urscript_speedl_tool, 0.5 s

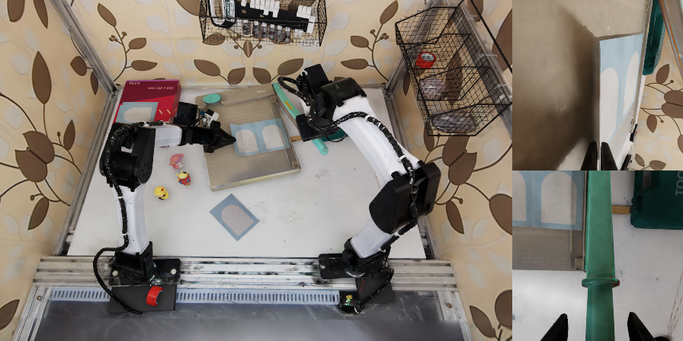R 144 691 515, -1 95 33, 97 -7 25, 46. L -102 857 614, 84 50 20, 50 -86 9, 1. Camera 919, -2 87 50, 100 2 0

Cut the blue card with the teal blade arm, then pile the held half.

speedl(in_tool([-0.002, -0.001, 0.007, 0.00, 0.00, 0.00]), a=5) # right
rq_move(131) # right
speedl(in_tool([-0.001, 0.032, 0.058, 0.00, 0.00, 0.00]), a=5) # left
rq_move(255) # left
